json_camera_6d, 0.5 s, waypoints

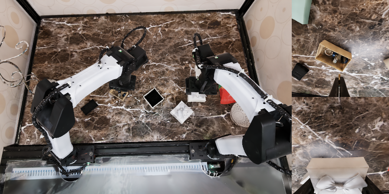R 221 -23 757, 2 31 95, 100 1 -2, 75. L -104 -36 770, -15 31 94, 98 15 10, 2. Camera 811, -1 -30 -95
{"right": {"position": [0.221, -0.023, 0.757], "rotation": [0.015, -0.950, 0.313, 1.000, 0.010, -0.019], "gripper": 0.075}, "left": {"position": [-0.104, -0.036, 0.770], "rotation": [0.108, -0.940, 0.325, 0.983, 0.149, 0.104], "gripper": 0.002}}

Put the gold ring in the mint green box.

{"right": {"position": [0.221, -0.023, 0.757], "rotation": [0.015, -0.949, 0.314, 1.000, 0.009, -0.020], "gripper": 0.072}, "left": {"position": [-0.143, -0.053, 0.795], "rotation": [0.537, -0.802, 0.261, 0.820, 0.569, 0.061], "gripper": 0.000}}
